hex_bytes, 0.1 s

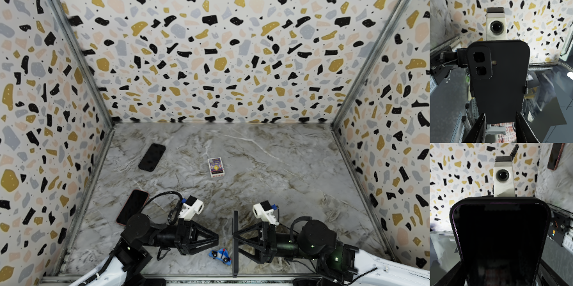R 69 631 210, -99 4 9, 4 100 -2, 74. L 4 635 215, 99 -9 -10, -9 -100 0, 30. Camera 889, 1 76 65, 100 -1 0

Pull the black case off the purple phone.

7F78108017F87EB805671800800800800800800B95
